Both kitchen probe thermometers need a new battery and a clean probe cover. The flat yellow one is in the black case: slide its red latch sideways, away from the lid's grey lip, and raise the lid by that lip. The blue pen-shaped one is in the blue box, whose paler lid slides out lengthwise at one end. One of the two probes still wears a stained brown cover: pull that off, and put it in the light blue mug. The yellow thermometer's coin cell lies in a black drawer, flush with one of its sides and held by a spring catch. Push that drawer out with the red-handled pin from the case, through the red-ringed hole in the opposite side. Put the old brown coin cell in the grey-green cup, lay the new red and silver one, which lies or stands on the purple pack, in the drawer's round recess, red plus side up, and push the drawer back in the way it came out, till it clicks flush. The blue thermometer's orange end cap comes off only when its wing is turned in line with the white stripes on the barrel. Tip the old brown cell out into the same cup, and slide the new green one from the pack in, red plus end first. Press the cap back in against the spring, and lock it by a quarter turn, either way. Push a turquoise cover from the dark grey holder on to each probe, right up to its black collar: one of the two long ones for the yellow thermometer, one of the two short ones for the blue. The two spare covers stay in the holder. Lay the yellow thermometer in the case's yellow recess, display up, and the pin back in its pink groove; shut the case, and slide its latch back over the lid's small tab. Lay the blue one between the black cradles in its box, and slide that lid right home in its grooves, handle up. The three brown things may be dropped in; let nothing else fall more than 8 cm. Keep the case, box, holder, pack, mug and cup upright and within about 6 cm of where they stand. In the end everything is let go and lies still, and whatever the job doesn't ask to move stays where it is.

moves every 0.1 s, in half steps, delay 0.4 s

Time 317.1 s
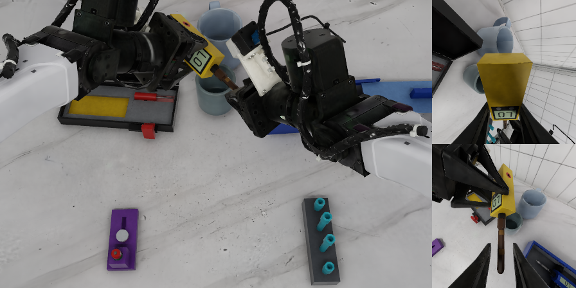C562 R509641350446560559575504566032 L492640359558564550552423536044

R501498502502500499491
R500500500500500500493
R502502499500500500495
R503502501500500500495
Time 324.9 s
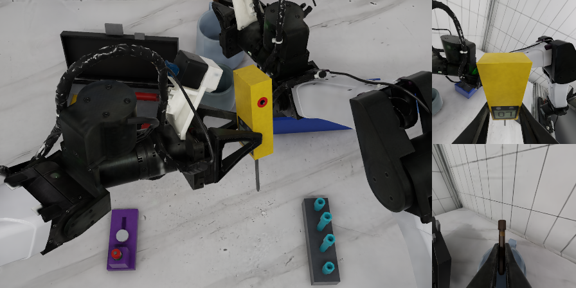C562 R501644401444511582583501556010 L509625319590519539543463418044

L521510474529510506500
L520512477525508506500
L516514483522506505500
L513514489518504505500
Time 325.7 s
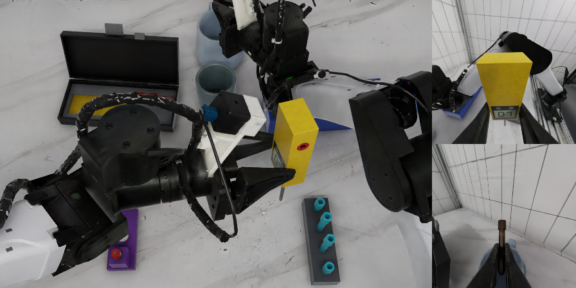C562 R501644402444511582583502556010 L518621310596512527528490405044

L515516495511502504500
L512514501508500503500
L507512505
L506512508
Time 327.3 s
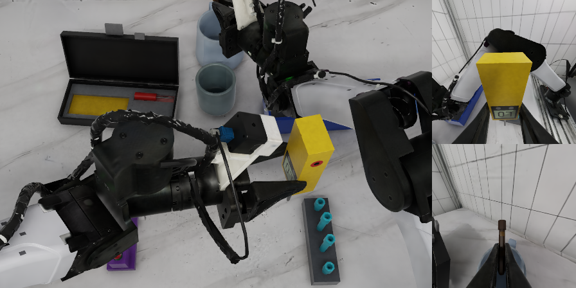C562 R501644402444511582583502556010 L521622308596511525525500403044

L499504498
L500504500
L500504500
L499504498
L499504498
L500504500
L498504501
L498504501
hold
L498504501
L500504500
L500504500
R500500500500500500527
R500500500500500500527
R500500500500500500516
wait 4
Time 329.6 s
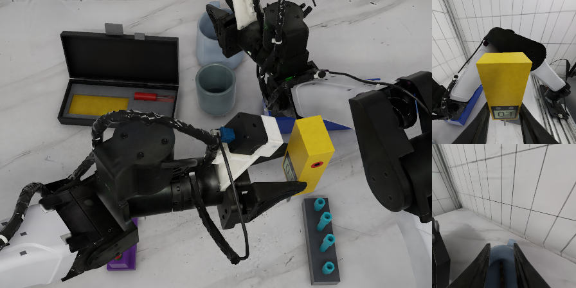C562 R501644402444510582583502556036 L521622308596511524525500403044

R529480450498496501500
R527474454
R527454449499490503500
R530454441495484503500
R529472435489482501500
R527486432479476499495
R524506426470470497495
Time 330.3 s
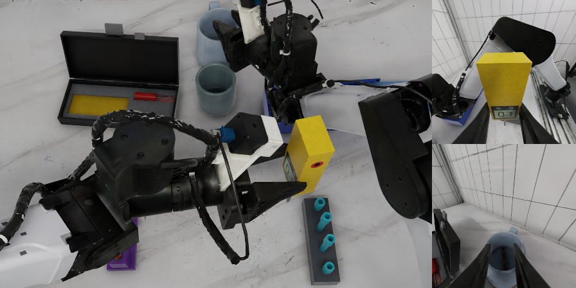C562 R505646395444515581582503557036 L521622308596511524525500403044

R527524414460466495490
R527530407457462494492
R527532403454460493491 L499500498
R525534399454458493495 L500502496498502501500
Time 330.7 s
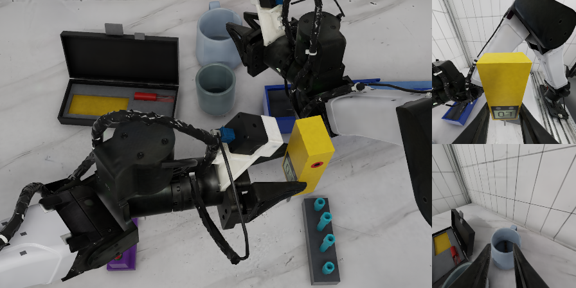C562 R510641386438518576578505562033 L521622308596511524525500403044

R522536398454460493493 L529496495497514499500
R521538397454460493495 L560488496499528498500
R513536412462466494500 L565482498501530497500
R518534407462466494495 L571476495504532494500
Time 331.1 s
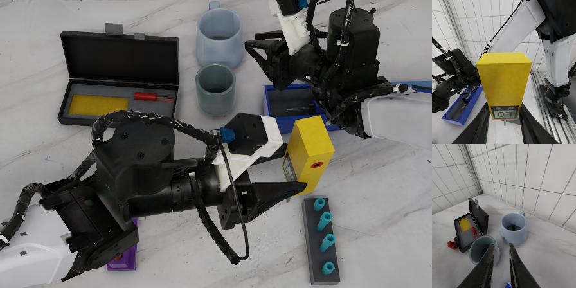C562 R517642375428531562568515571021 L521622308596511524525500403044

R521528406462466496495 L565476489506530490500
R517518421468472498500 L552480488507526492500
R516510426471472499500 L532496489507518492500
R512502432473474500500 L515498490509512491500
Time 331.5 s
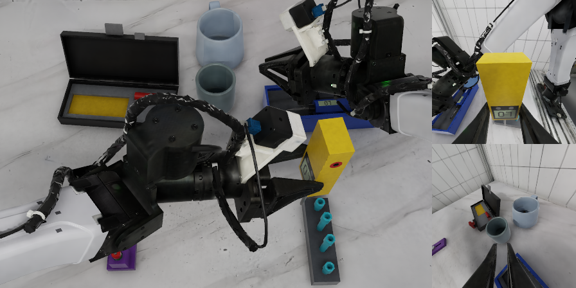C562 R521645364421543545558526577014 L528626309598514516516497401044

R512496437476474500500 L511496495511508490500
R511494444479480501500 L509498496511506490500
R509494449481482502500 L505498496510504493500
R506494453484482503500 L504494494508504494500
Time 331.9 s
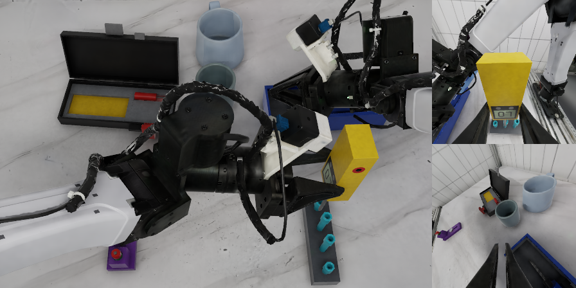C562 R525649355419551529550535579010 L535629309599515506507494400044

R507488459484484503500 L504488494508504494500
R507488463485486505500 L504486494508504494500
R505492464485486505500 L504490494506504495500
R503496465485488505500 L504492494507504497500
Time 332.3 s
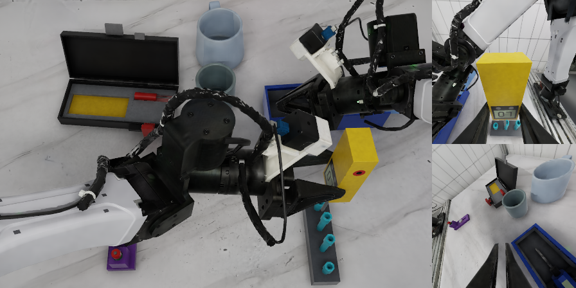C562 R527651349418554519545541579010 L536631309599513506506496400044

R500494476487492506500 L504492494505504497500
R497494484489494505500 L502496495
R497494488492496506500 L501496497
R495494489492496506500
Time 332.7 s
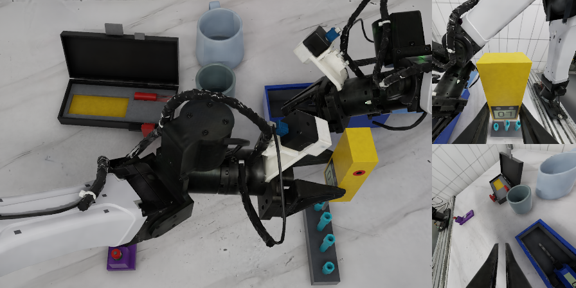C562 R529650347418555514542543580010 L536630309599512506506497400044

R497496488492496506500
R497496488492496506500
R497496488492496506500
R497498490491498504500
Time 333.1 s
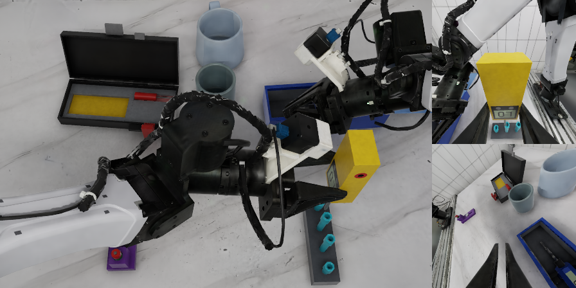C562 R529649346418555512541543581010 L536629308599511504504499400044

R497500493493498503500
R497502495495498503500
R498506496
R500506500
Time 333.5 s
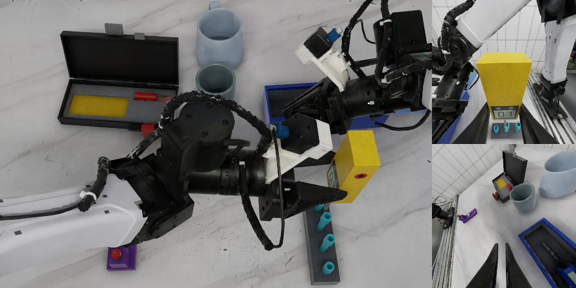C562 R529649345417554511539545580010 L536629308599511504504499400044

R500506500
hold
hold
hold
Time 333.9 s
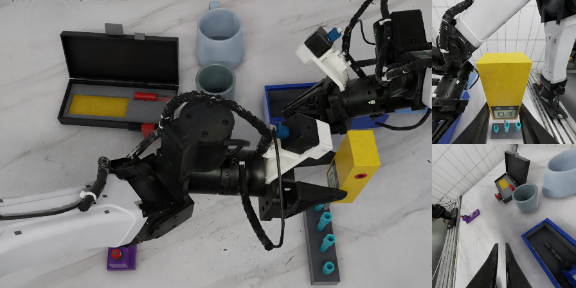C562 R528648344416553509538547580010 L536629308599511504504499400044

L504504498
L507508497
L507508497
L508512494
L508512494
L507510497
L504512498
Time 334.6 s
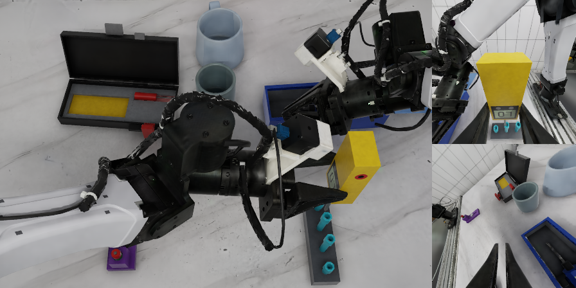C562 R528649344416553508538548579010 L537630308599511504504499400044

L501510502
L499510503
L499510503
L498510501
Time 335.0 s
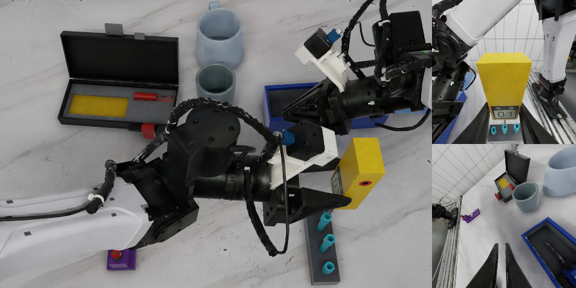C562 R528649344416553508538548579010 L538631307599511502503499400044

L498510501
L500506500
hold
hold
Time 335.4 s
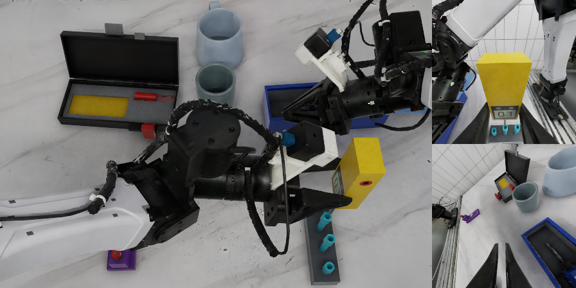C562 R528649344416553508538547580010 L538631307599511503503499400044

hold
hold
L499504498
L499506498
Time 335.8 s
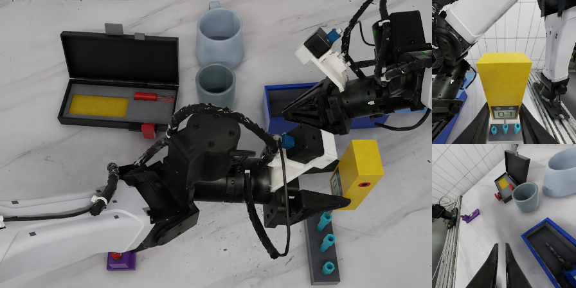C562 R528649344416553508538547580010 L538632307599511504504499400044

L499506498
L499504498
L501506497
L501512497
L500520500
L500526500
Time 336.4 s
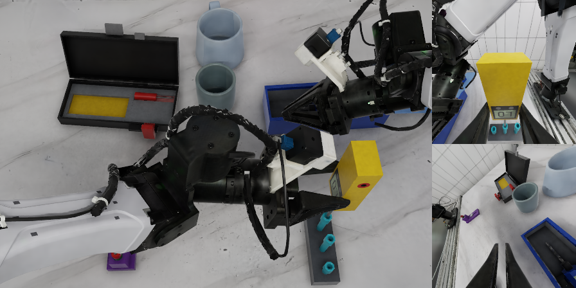C562 R528649344416553508538547580010 L538633307599511504504499400044

L500534500
L500540500
L501544502
L499544503
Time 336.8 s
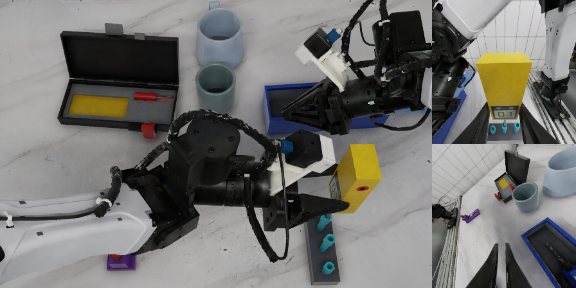C562 R528649344416553508538547580010 L538635306599511504504499400044

L498542501
L498540501
L500534500
L500532500
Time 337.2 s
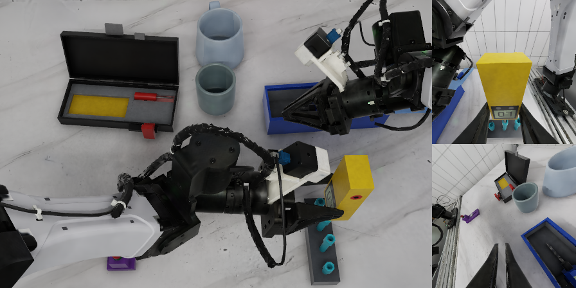C562 R528649344416553508538547580010 L538642306599512504504498400044

L498530501
L497536499
L497530499
L497522499
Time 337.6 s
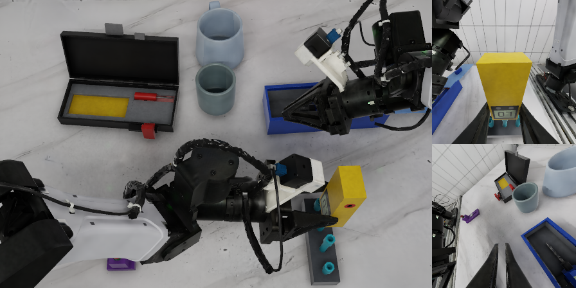C562 R528649344416553508538547580010 L538649307599512504505499400044

L495522498496500506500
L495522498496500506500
L496522500496500506500
L497522499496500506500
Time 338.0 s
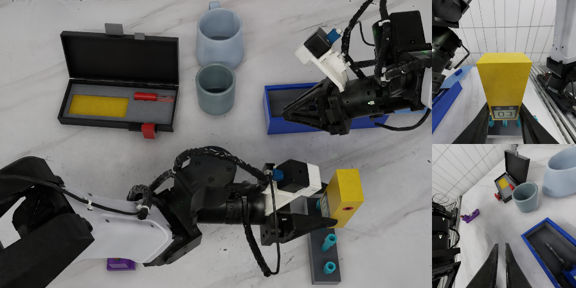C562 R528649344416553509538547580010 L538651307600508504504500400044

L497512499497500504500
L496500500499500503500
L495490498500500500500
L495480498502500499500
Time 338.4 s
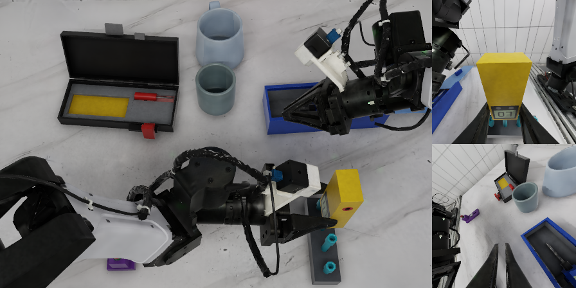C562 R528649344416553509538547580010 L538651307600508504504501400044

L495468498503500496500
L495458498505500496500
L495448498505500493500
L496436500507500492500
L496414502506500490500
L498392501508500489500
L498378501508500489500
L501372502508502489500
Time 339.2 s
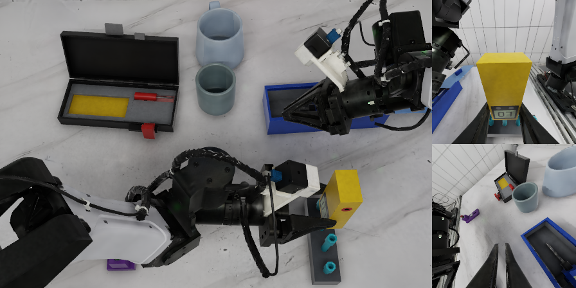C562 R528649344416553509538547580010 L538650306600509505505500400044

L504396505506502490500
L504422503507502492500
L501446502505502493500
L500452500505502493500
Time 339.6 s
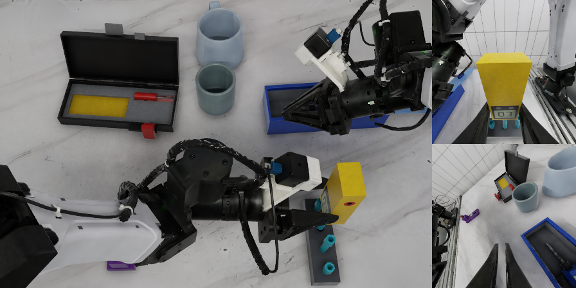C562 R528649344416553509538547580010 L537643306600508505505500400044

L500446500506502490500
L501444502508502489500
L501444502508502489500
L502450499508502489500
